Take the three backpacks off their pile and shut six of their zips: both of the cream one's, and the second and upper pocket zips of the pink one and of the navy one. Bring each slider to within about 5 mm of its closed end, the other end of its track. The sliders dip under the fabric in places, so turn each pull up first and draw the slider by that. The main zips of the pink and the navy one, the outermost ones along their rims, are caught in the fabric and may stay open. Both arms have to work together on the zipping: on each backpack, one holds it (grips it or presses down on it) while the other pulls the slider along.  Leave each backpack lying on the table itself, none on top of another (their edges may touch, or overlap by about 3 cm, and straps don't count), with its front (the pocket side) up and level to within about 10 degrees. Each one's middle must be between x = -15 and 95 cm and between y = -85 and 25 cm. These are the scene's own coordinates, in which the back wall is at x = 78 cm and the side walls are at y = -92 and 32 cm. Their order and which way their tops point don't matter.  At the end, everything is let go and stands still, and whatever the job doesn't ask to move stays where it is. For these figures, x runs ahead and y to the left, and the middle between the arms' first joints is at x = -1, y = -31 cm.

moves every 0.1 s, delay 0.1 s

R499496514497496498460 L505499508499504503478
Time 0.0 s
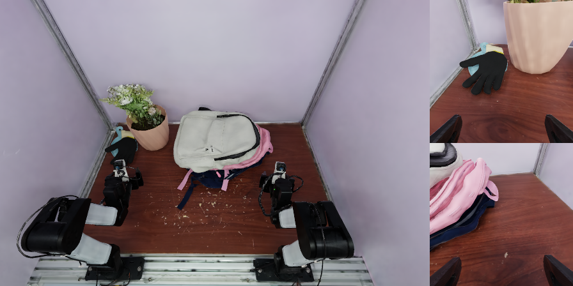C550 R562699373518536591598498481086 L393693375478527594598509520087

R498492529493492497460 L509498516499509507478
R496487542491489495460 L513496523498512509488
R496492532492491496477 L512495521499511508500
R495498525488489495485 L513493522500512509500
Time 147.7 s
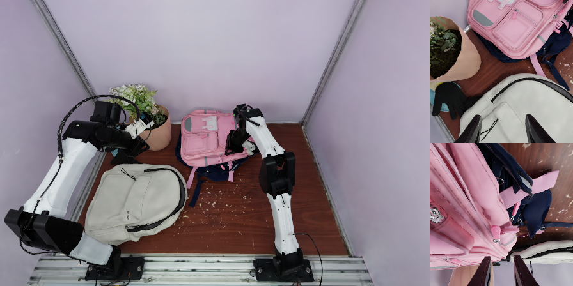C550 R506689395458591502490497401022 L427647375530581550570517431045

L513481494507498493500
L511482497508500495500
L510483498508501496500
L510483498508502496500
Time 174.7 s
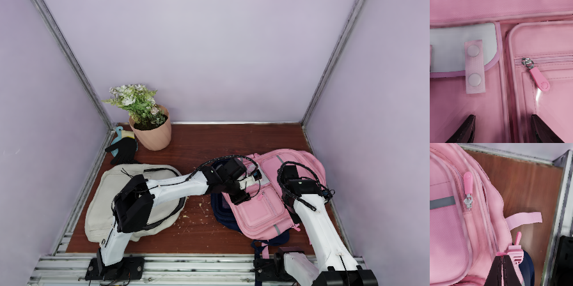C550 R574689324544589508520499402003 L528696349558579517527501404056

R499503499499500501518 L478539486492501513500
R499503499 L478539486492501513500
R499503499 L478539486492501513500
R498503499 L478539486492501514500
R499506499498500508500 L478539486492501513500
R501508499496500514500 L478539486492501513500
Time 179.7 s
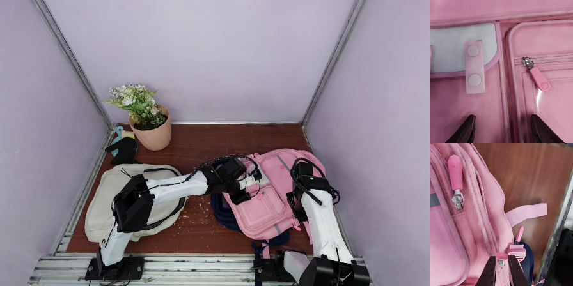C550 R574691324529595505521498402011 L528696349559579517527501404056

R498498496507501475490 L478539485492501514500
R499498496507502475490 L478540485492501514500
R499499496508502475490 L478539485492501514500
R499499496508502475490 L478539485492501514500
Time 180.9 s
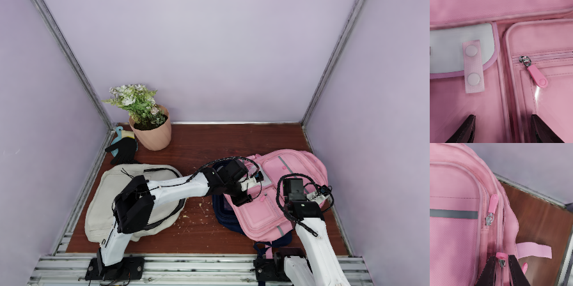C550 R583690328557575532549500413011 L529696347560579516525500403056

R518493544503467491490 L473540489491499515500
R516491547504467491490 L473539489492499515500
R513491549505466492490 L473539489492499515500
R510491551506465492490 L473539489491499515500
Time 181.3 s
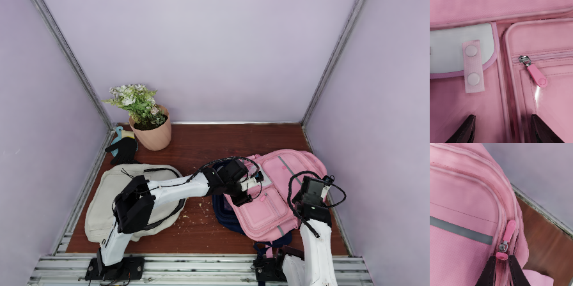C550 R589689336550575544569497428011 L530696347560578516525501403056

R506490552506465493490 L473540488491499515500
R503490552506464493490 L473540488491499515500
R499490552506464494490 L473540488491500515500
R497489551507464494490 L473540488491500515500
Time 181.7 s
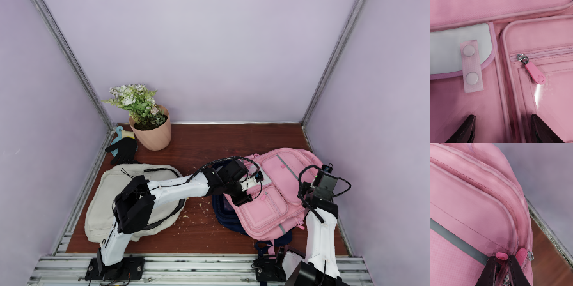C550 R593688347538574555585494448011 L529696348560578517526501403056

R493490550507464494490 L473540488491500515500
R490493548507465495490 L473540488491500515500
R486493547507465496490 L473540487491500515500
R483493546507465497490 L473540487491500515500
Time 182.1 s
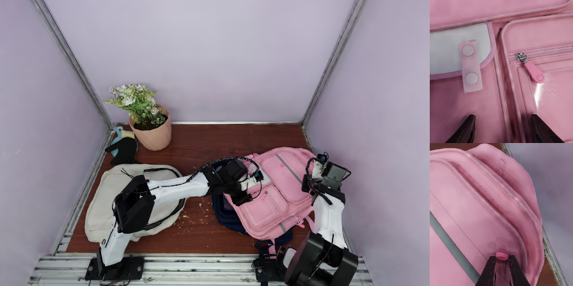C550 R594687358524575562596492474011 L529696348560578517526501403056

R480494545507464498490 L473540486491500515500
R477494543507464498490 L473539486491500515500
R473495540506465499490 L474540486491500515500
R470495538506465500490 L473539487491500515500
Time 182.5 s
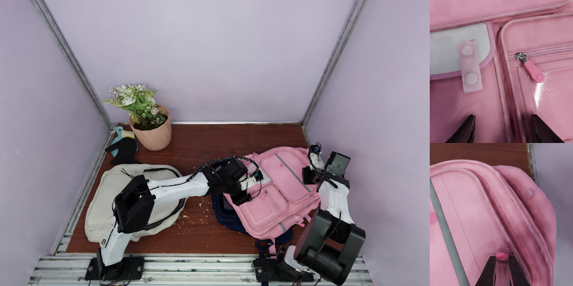C550 R593686369507575566599489502011 L529696348560578517526501404056

R467496537505466500490 L473539487491500515500
R463496535504465501490 L473540487491500515500
R460497533503466501490 L473539487491500515500
R457498531502465501490 L473539487491500515500
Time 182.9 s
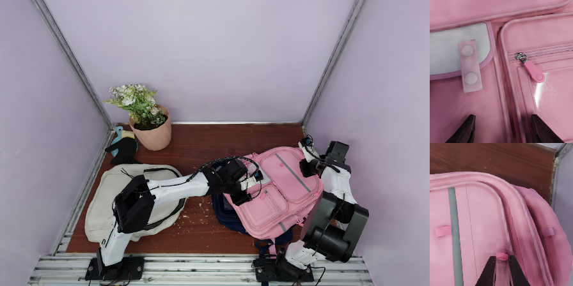C550 R588686378492576564595486528011 L529696348560578517526501404056

R455498528502466502490 L473539486491500515500
R452499526501465502490 L474539486491500515500
R450500523501466502490 L474539486491500515500
R448500520500466503490 L473539487491500515500
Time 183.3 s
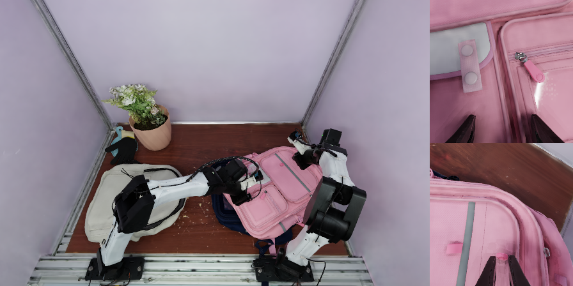C550 R581685386479580556583484554011 L529696348559579517526501404056

R446501516500466503490 L473539487491500515500
R445502513499466503490 L473539487491500515500
R444503509499466504490 L474539487491500515500
R443504506498467504490 L474539487491500515500
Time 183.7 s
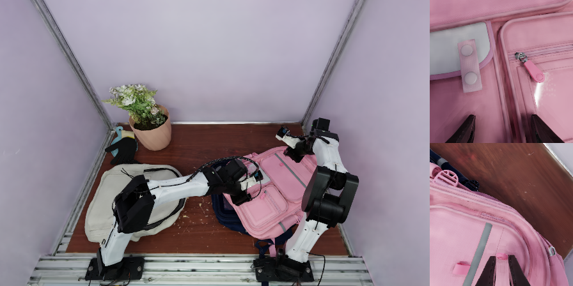C550 R572685392470584546564482575011 L529696348559579517527501404056

R442504503498467504490 L474539487491500515500
R442504500498467504490 L474539487491500515500
R442505496497468504490 L474539487491500515500
R443506493496469503490 L474539487491500515500
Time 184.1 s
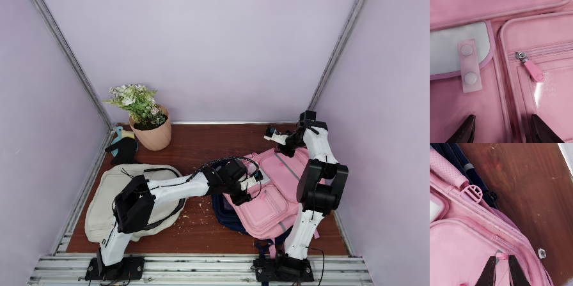C550 R562685395463587534539481590011 L529696348559579517527501404056

R444506489495469503490 L474539487491500515500
R444507486495469502490 L474538488491500514500
R445507482495470502490 L474538488491500514500
R447508479494470502490 L474538487491500514500
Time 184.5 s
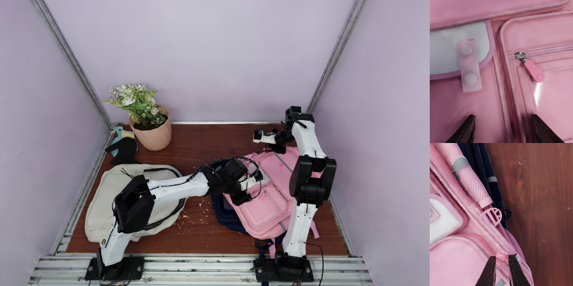C550 R551685395462590522512481598011 L529696348559579517527501404056

R448508476494471502490 L475538486491500514500
R451508475493472503490 L475538486491500514500
R460508476493478504490 L475538487491500514500
R464508476493482504490 L475538487491500514500
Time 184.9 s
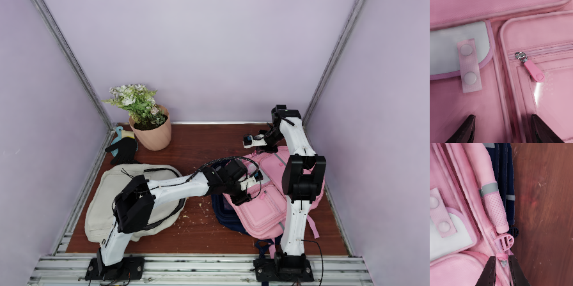C550 R541686392463592511484482597011 L529696348559579517527501404056

R468507477493485504490 L475538487491500514500
R470507478493486504490 L475538487491500514500
R472507478493488505490 L475538487491500514500
R474507479492489505490 L475538487491500514500
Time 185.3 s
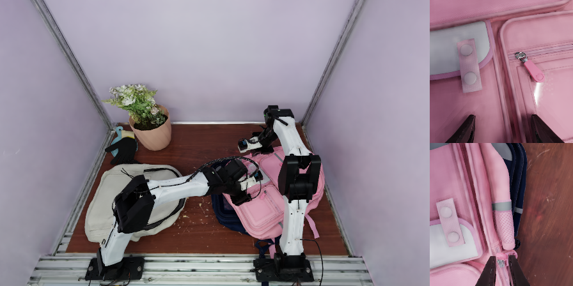C550 R536686390465594506470483594011 L529696348559579517527501404056

R477507481492492505490 L475538487491500514500
R475507480492493506490 L475538487491500514500
R473507479492493506490 L475538487491500514500
R471507478492493506490 L475538487491500514500
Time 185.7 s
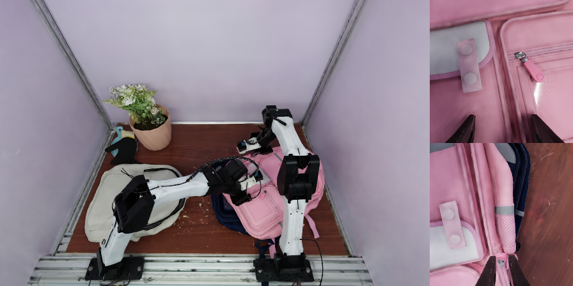C550 R535686389466594505468483593011 L529696348559579517527501404056

R472507479492493506490 L475538487491500514500
R472507479492493507490 L475538487491500514500
R472507479492494507490 L475538488491500514500
R473506479492494508490 L475538488491500514500
